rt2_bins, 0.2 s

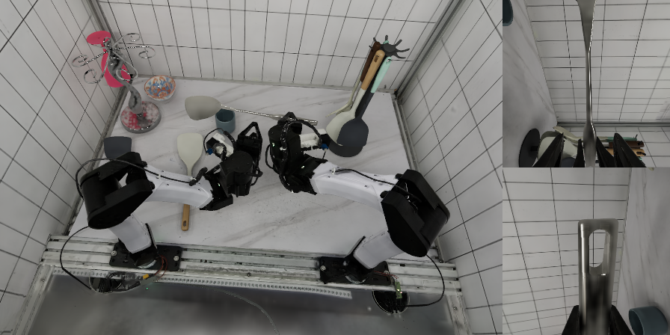R 367 -87 225, 98 -11 -17, -17 0 -99, 22. L 316 15 223, 99 -15 -1, 1 -1 100, 44. Camera -190 8 867, 51 1 -86, 6 -100 3

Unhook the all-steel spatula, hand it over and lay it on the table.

0 128 128 128 128 128 128 255 143 122 129 128 128 128 133
